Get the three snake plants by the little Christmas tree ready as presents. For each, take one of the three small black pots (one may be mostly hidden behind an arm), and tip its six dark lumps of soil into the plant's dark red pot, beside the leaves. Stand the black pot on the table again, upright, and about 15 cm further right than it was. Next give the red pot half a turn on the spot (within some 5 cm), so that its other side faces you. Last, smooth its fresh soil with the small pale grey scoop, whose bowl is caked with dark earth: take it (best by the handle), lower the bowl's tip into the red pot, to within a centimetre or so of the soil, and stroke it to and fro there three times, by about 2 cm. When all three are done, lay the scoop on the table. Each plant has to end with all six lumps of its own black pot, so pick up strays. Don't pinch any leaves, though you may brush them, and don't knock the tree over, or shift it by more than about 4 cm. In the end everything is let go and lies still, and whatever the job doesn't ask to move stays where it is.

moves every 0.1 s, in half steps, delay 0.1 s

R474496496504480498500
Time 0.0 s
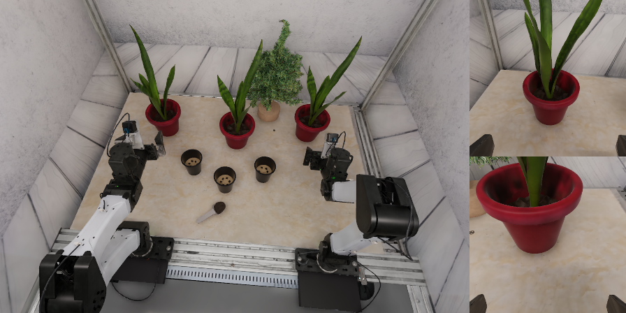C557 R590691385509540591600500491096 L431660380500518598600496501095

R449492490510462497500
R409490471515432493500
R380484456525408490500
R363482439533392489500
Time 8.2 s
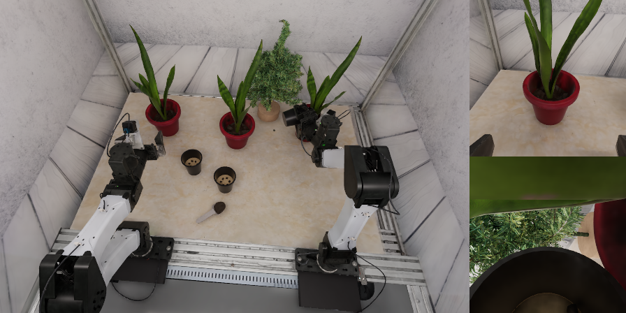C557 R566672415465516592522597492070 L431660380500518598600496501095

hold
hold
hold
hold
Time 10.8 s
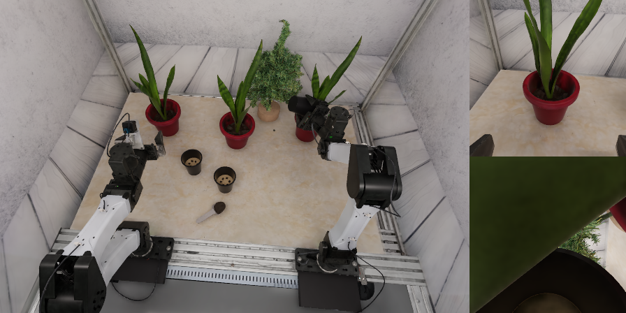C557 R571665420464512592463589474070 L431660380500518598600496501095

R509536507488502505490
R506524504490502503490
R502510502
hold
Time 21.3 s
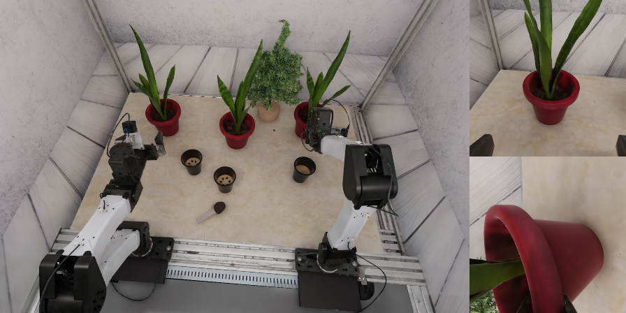C557 R589689412515561578503579438022 L431660380500518598600496501095

R490506475496420498490
R490508473494420498490
R490510475494422498490
R492512481492422501490
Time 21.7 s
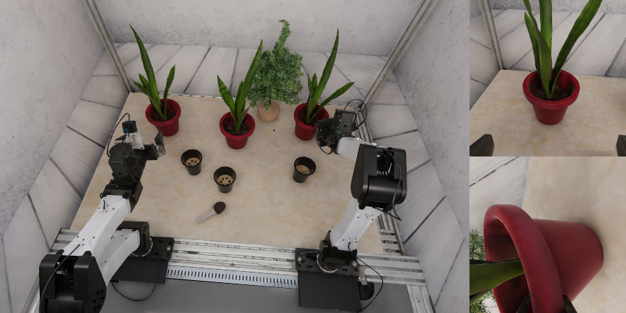C557 R592689411487561578523579443022 L431660380500518598600496501095

R495514484492424501490
R491516483492424503490
R486516481490424505490
R484516479490424505490
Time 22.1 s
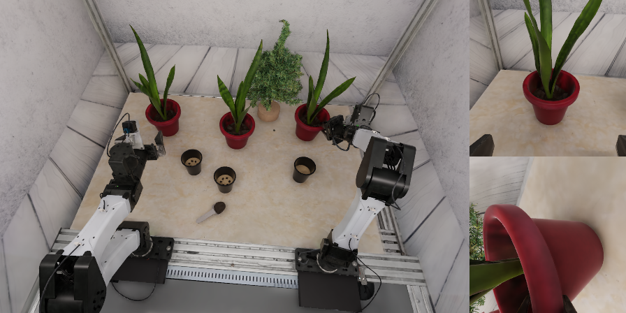C557 R597689414459561568542579455022 L431660380500518598600496501095

R484514481490428505490
R484512479490432505490
R487510485492440505490
R489508491494448502490
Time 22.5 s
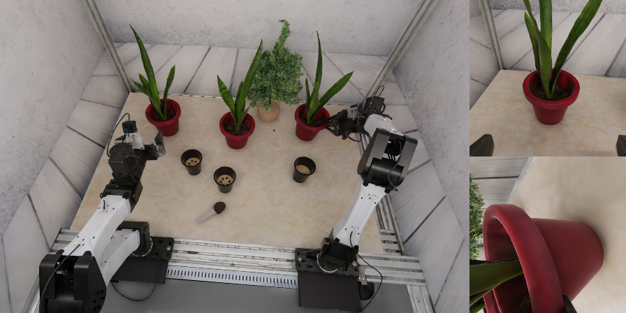C557 R600689417440561552553579469022 L431660380500518598600496501095

R492506497498462500490
R496504504502476498490
R494504498502484498490
R492504497502490498490
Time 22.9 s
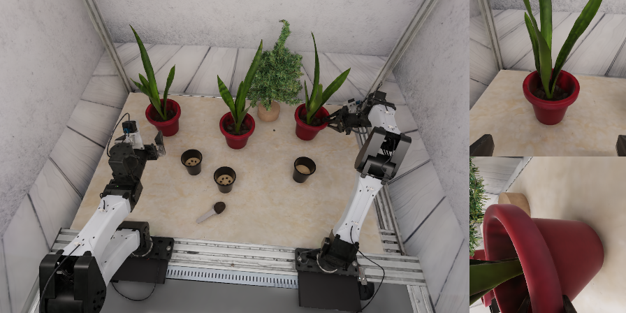C557 R601689419435561546556579475022 L431660380500518598600496501095

R492504497502492498490
R494504496502494498490
R494504496
R494504496
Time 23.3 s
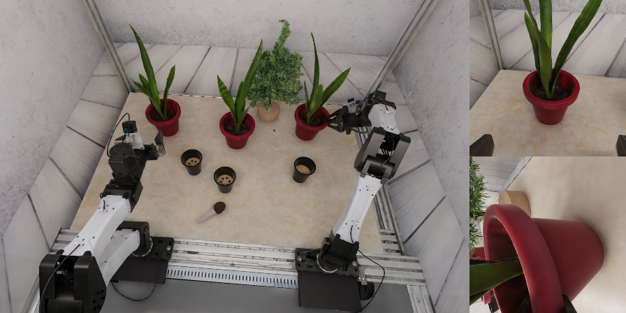C557 R601689419434561545557579477022 L431660380500518598600496501095

R494504496500496498533
R494504496500496498533
R496504496498500498523
hold
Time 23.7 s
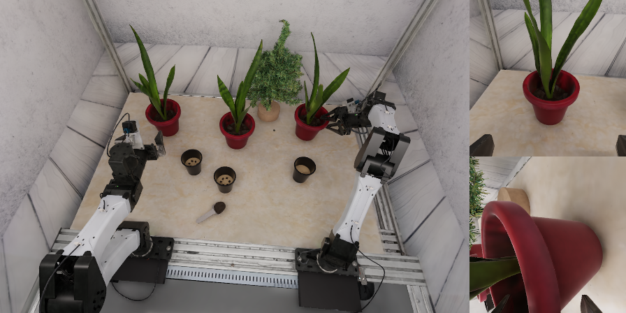C557 R601690419434561544559578479054 L431660380500518598600496501095

R498496498
R498494498
R498494498
R498492500
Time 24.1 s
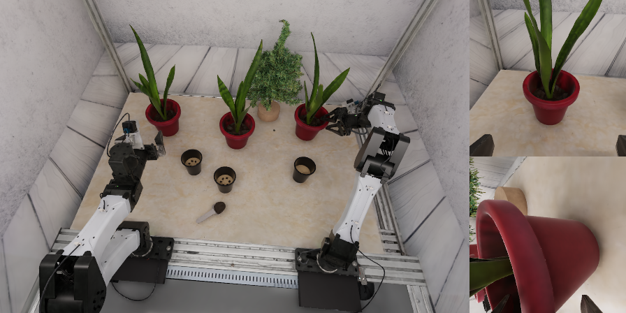C557 R601691418435562544558578477054 L431660380500518598600496501095

R498490500
R500486502
R500486502
R500484502
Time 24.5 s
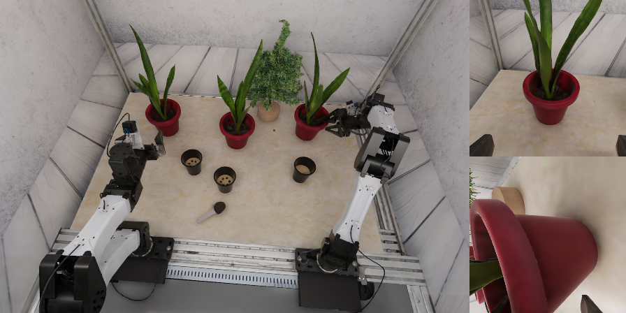C557 R601691418435562544557578475054 L431660380500518598600496501095

R500484502
R500484502
R498488502
R498494502
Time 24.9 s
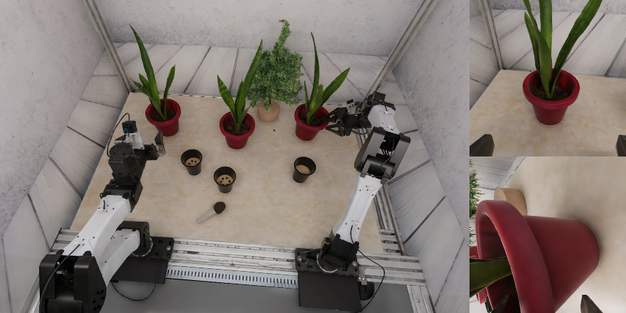C557 R601690418435562545558578477054 L431660380500518598600496501095

R498498500
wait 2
R507494511504508500500
R516488521508516497500
R522478518510532495500
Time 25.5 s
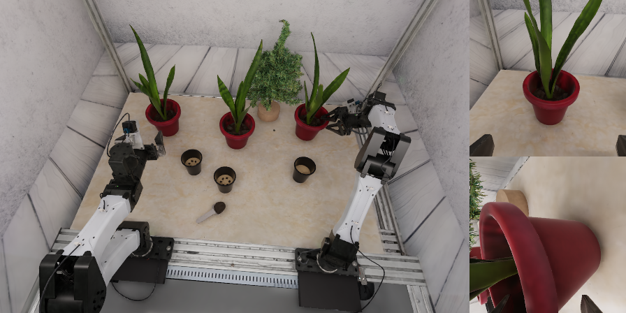C557 R601689419436561547557578476054 L431660380500518598600496501095

R527470514512546495500
R526466504512562497500
R528460504514574497500
R520468500512586499500
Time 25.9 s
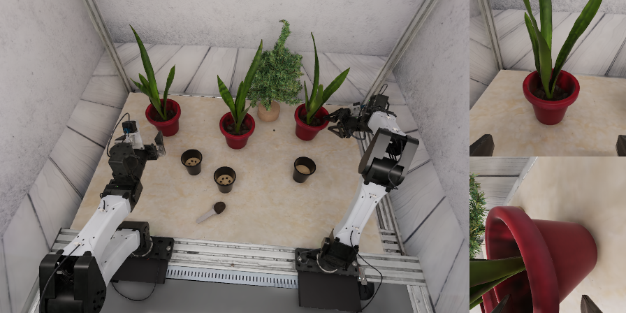C557 R602686414450562561551577462054 L431660380500518598600496501095

R514474501510596499500
R506486498510604501500
R504492494508610501500
R503496492508612501500
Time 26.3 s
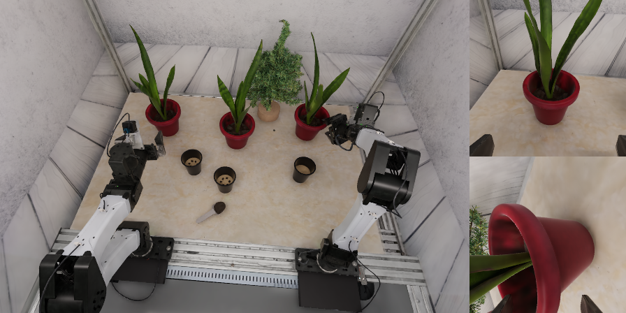C557 R596686408481564575532576443054 L431660380500518598600496501095

R505498490508612499500
R504502494508610497500
R504510496506608498500
R504518506506600498500
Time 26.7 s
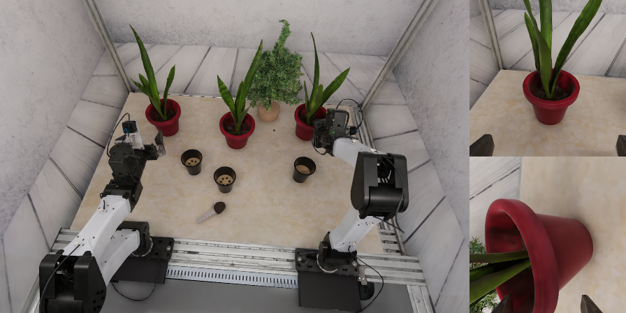C557 R587685406515563576505576435054 L431660380500518598600496501095

R505526516504590496500
R506534528502566498500
R504536526498546498500
R515534511496530496500
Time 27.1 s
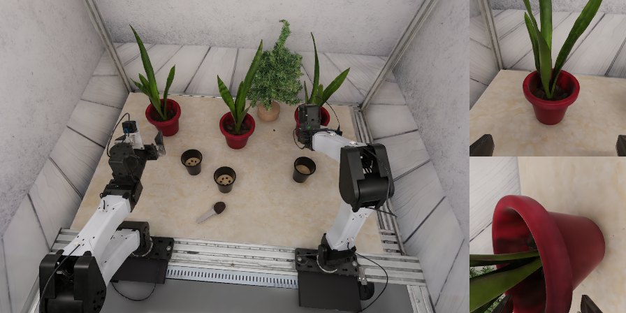C557 R582686411536561571485578440054 L431660380500518598600496501095

R518528505496520494500
R518526499494514495500
R516528499494510495500
R514528501493508493500
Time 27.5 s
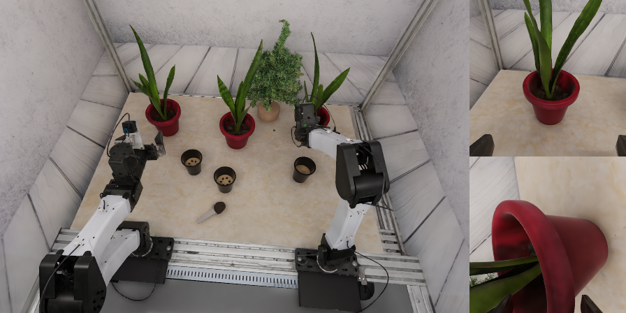C557 R583686411539561569481579441054 L431660380500518598600496501095

R514526501493508493500
R510524501494506495500
R506514502496504496500
R504504502
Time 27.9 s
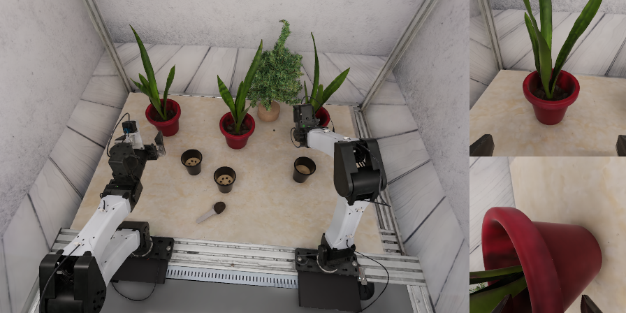C557 R584690411543562566481577439054 L431660380500518598600496501095

hold
hold
hold
hold
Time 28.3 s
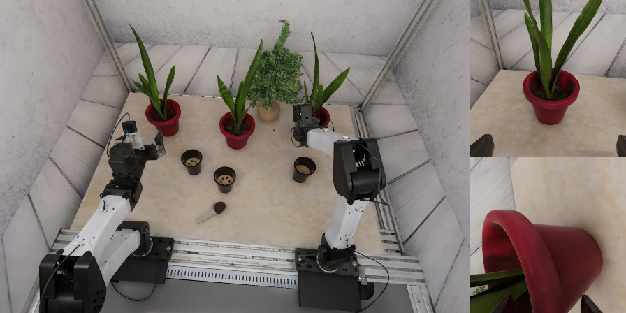C557 R585689411544562566481578440054 L431660380500518598600496501095

R500502500500500500460
R500502500500500500460
R500502500500500500473
R500500500500500500487
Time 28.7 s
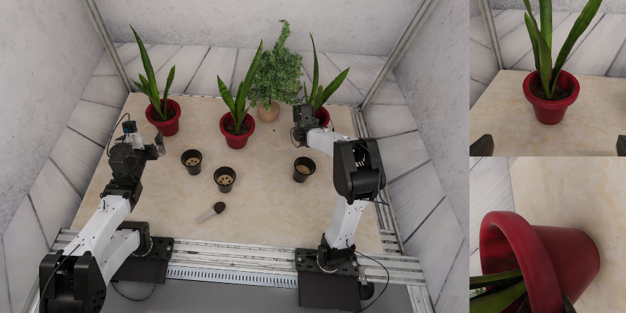C557 R585689411544562565481577439022 L431660380500518598600496501095

R500500500500500500487
R500500500500500500487
R493500507502488502490
R485498511504476502490
R487496511504456502490
R485494509504438504490
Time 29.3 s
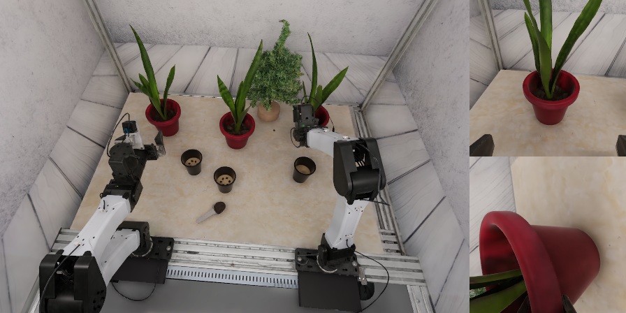C557 R585689412539561569487578439022 L431660380500518598600496501095

R492494501502424506490
R494496495500416502490
R497498488500416502490
R501500486500416502490
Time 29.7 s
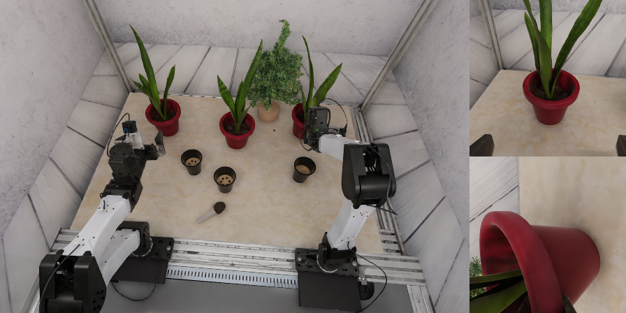C557 R587689412516562577504577436022 L431660380500518598600496501095

R503502484500418504490
R503504482498420506490
R499506482498420506490
R499508484496422506490
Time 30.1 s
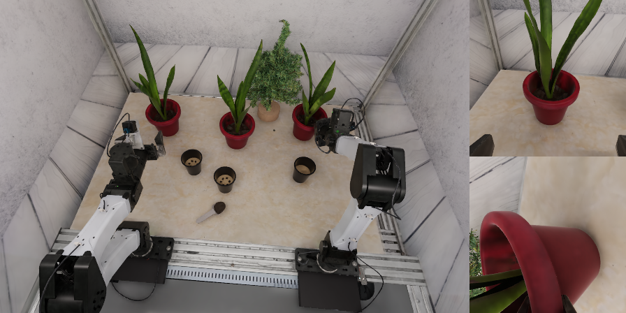C557 R592689411489563577525577441022 L431660380500518598600496501095

R497510486495422508490
R497512486495422510490
R493512483493422513490
R488514479491424515490
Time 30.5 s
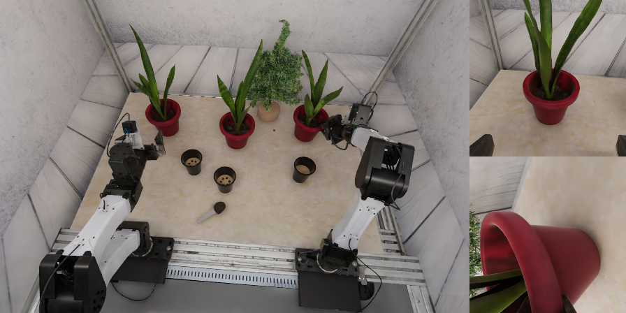C557 R597689414465564569543576452022 L431660380500518598600496501095

R484512477491426515490
R480510476489428517490
R480508478491436515490
R480506480491444515490
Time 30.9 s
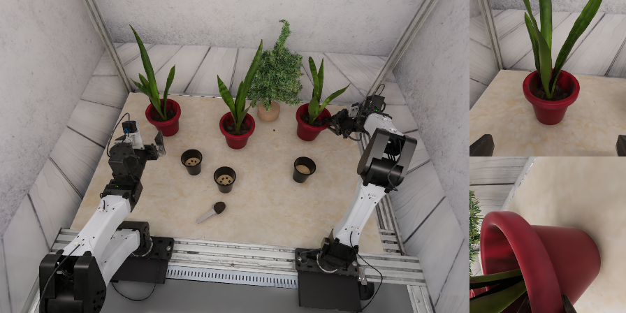C557 R602689419446563556556576467022 L431660380500518598600496501095

R481504484495460512490
R483502491497472510490
R481502484497482510490
R480502482497486510490
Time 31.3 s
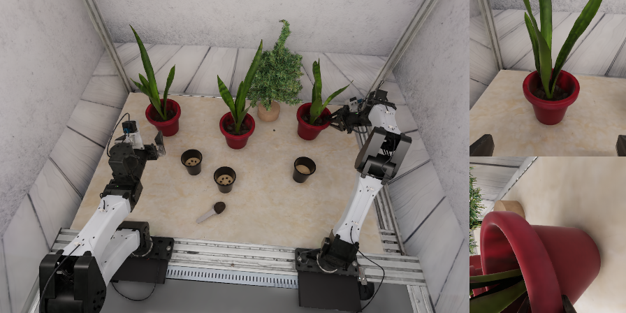C557 R603689421439563548560576476022 L431660380500518598600496501095

R480502480497490510490
R482502481497490510490
R483502483499492508490
R483502483499492508490
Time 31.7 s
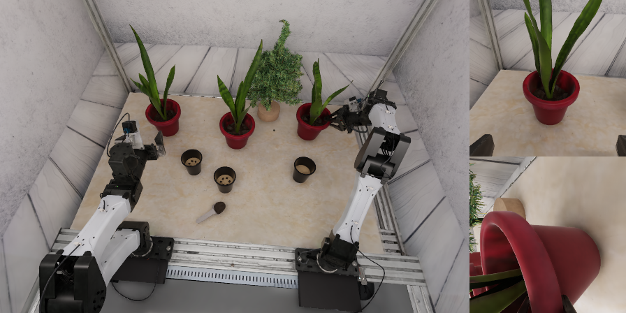C557 R603689420439563547560576477022 L431660380500518598600496501095

R485502485497494508533
R485502487499494508533
R489500493499498508524
R496500502
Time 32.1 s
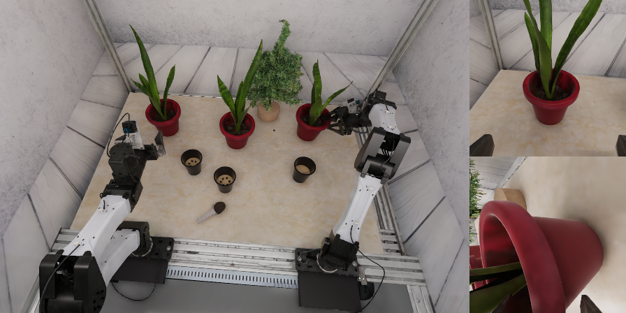C557 R601690418435562544559578477053 L431660380500518598600496501095

R500496506
R503496508
R503496508
R505496508
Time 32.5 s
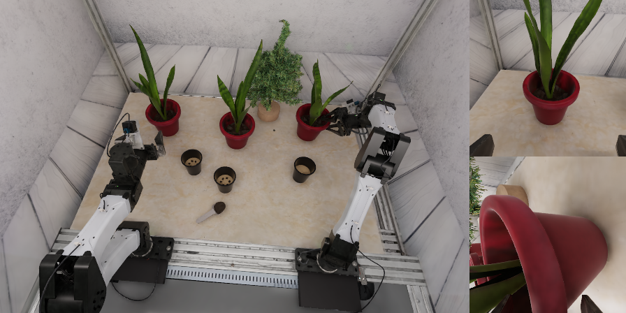C557 R600690418434561544558578478054 L431660380500518598600496501095

R502496506
R502496504
hold
hold
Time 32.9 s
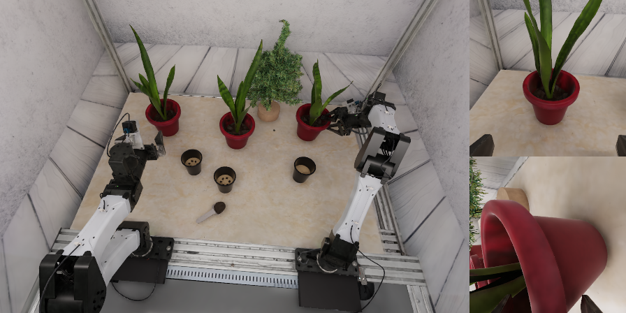C557 R600690418434561545557579477054 L431660380500518598600496501095

hold
R513490507504508496500
R525484514508518495500
R538468503509536493500
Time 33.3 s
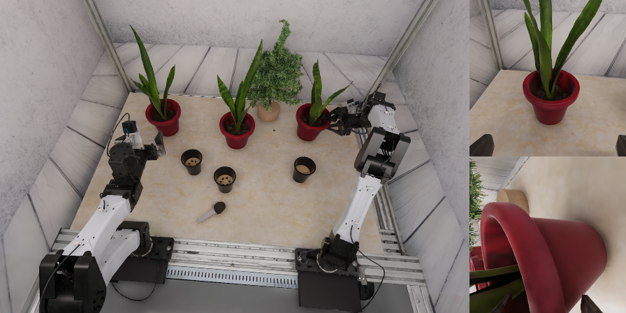C557 R600693418435561546555579473054 L431660380500518598600496501095

R550440494513552491500
R544406478521562486500
R544392470529568484500
R505400463542544475540
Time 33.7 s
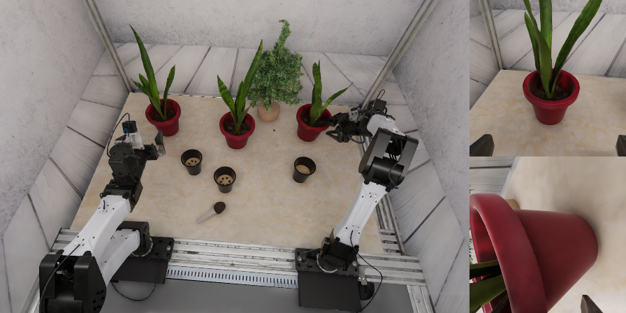C557 R601687408449561561548579461063 L431660380500518598600496501095

R473414460554520468540
R427434460572478450523
R386446459585446437500
R366450461600428420500
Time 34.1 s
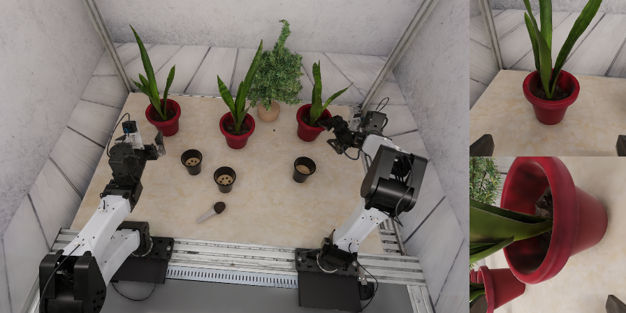C557 R589684398453554570560577480095 L431660380500518598600496501095

R360448459613420411500
R358444457625420408500
R358442457631420409500
R356446451634424419500
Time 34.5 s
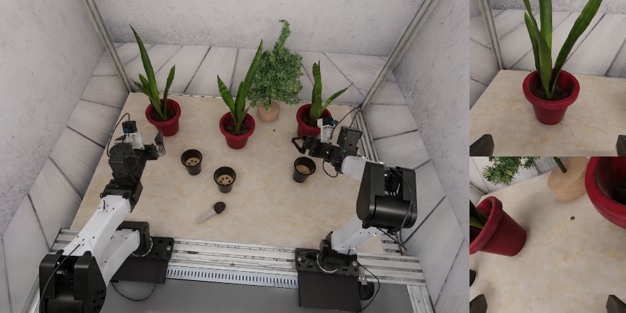C557 R564685387439542568578546542095 L431660380500518598600496501095

R355452446633424429500
R356464435620428450500
R360474431606430469500
R364498427574438492500
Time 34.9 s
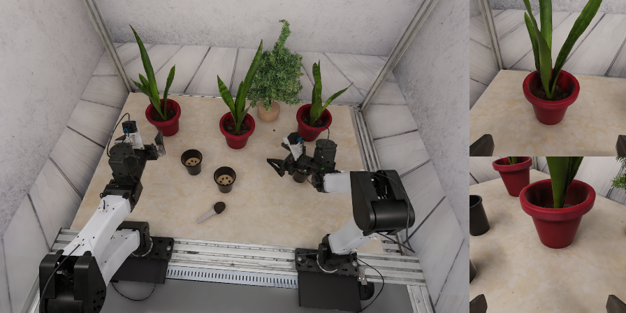C557 R538685374421527555556496583095 L431660380500518598600496501095

R367520420543444507500
R381528421513454517500
R396530426494462523500
R427526446485476517500
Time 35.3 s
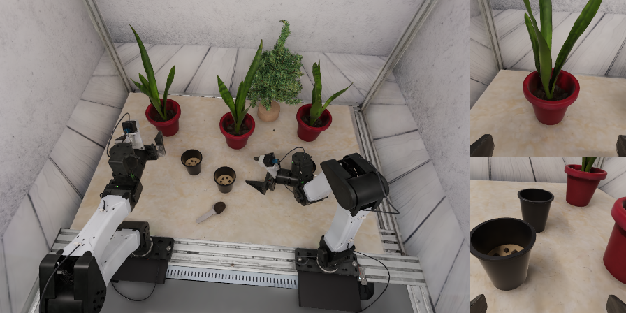C557 R516696358406522527527495596095 L431660380500518598600496501095

R451522462483484511500
R477502486493494509500
R490492501498500506500
R497486508504502506500
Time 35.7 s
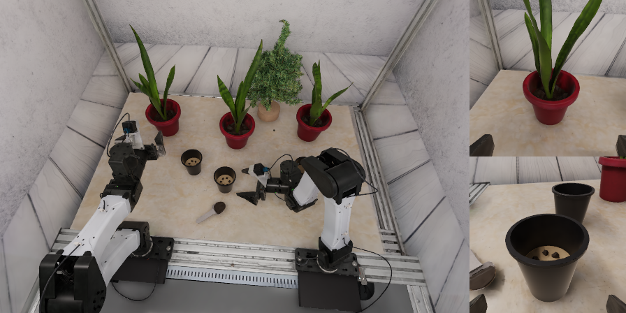C557 R512700353404521520521503598095 L431660380500518598600496501095

R497486508506502504500
R497488508506502504500
R499490508504504504500
R499490508
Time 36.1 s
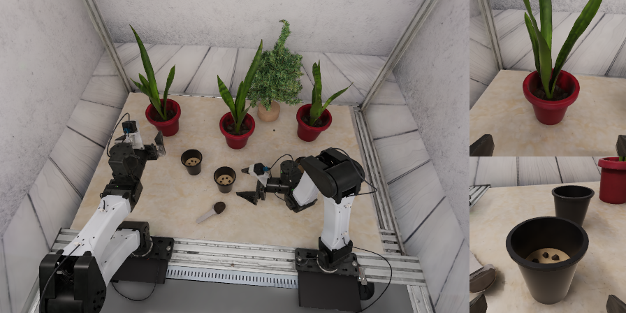C557 R511698354404519521521502598095 L431660380500518598600496501095

R498494506
R500498506
R500502506
R500502504
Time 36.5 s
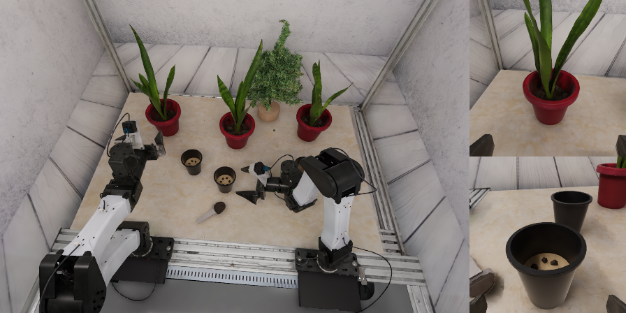C557 R511698354404518521522501598095 L431660380500518598600496501095

R500502504
hold
hold
hold
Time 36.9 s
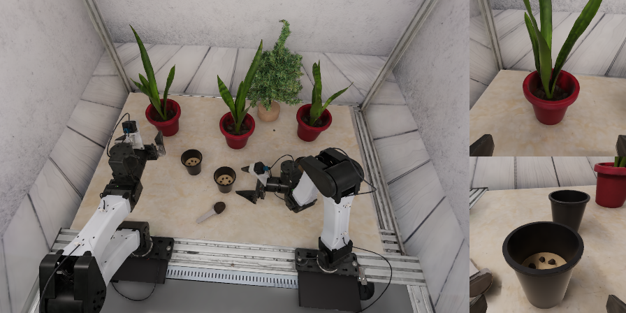C557 R511698354404518522523501597095 L431660380500518598600496501095

hold
R490502505500502500500
R481506512502504500500
R457516516
R439522519500506500500
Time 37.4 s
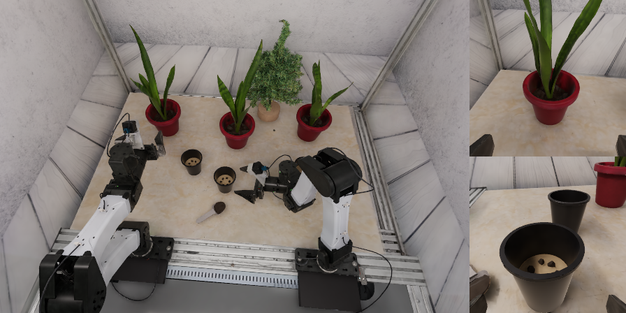C557 R508699355404519523523501597095 L431660380500518598600496501095

R429524518500504500500
R429522518
R447516514500502500500
R461510511500500500500
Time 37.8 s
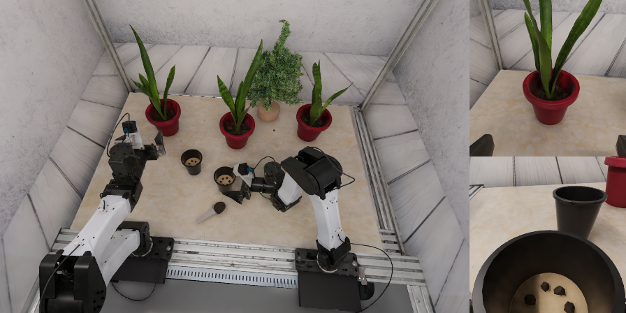C557 R496704356404519521522501598095 L431660380500518598600496501095

R483504507
R494506504
R502510502498502498460
R502510500498502498460
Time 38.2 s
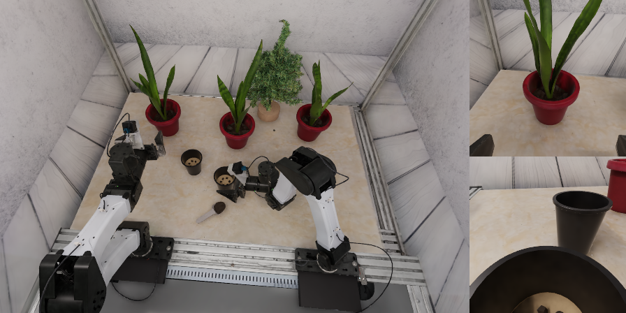C557 R494703357404518522522500598077 L431660380500518598600496501095

R502510500498502498476
R502508500498500498484
R502508498498500498484
R502508498498500498484
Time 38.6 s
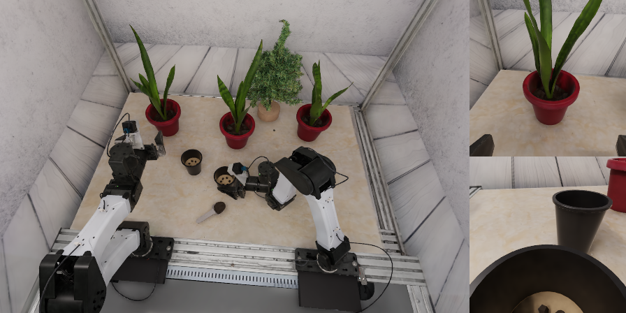C557 R494703357404518522522500598070 L431660380500518598600496501095

R504500502492504497490
R506494505487508493490
R508456525478522498490
R510422547470538504490
R512388577458560521490
R510360598451574540490
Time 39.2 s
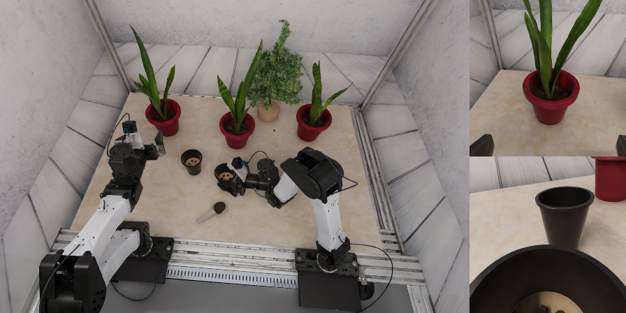C557 R495697364410523537541517590070 L431660380500518598600496501095

R506362602433580560490
R504368602420582575490
R507378592413578589490
R510384579412574599490
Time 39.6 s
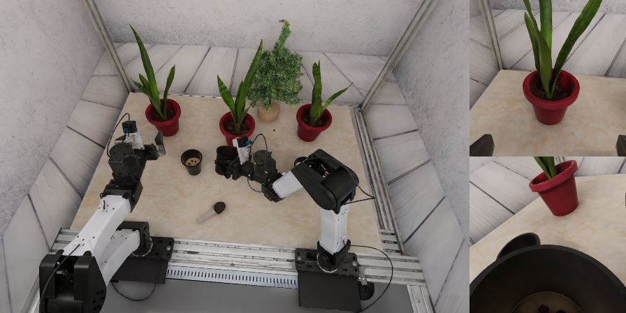C557 R494687376422521559559555559070 L431660380500518598600496501095

R510384573422568605490
R506380570432562606490
R496384571455548590490
R486394573474534572490
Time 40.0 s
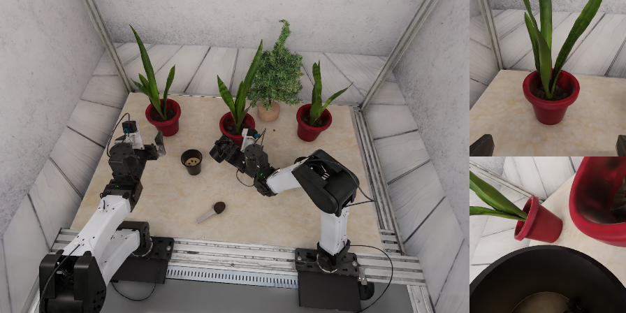C557 R494680385437519575540591511070 L431660380500518598600496501095

R482420574492520549490
R478452572500510530490
R487474557503504516490
R494472545507504511490
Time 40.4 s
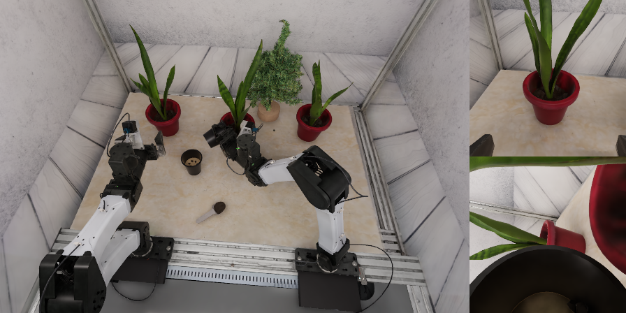C557 R489677395440515579526597501070 L431660380500518598600496501095

R500454530511502511490
R502452522511502509490
R503452516511500509490
R503452514511500509490
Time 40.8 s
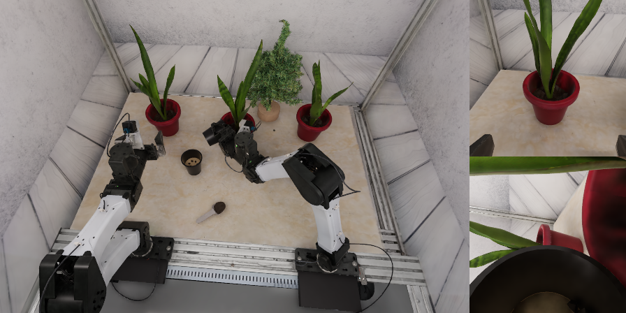C557 R489677397441515579525597501070 L431660380500518598600496501095

R503452514511500509490
R503452514511500509490
R503454512511500509490
R498460506511500507490
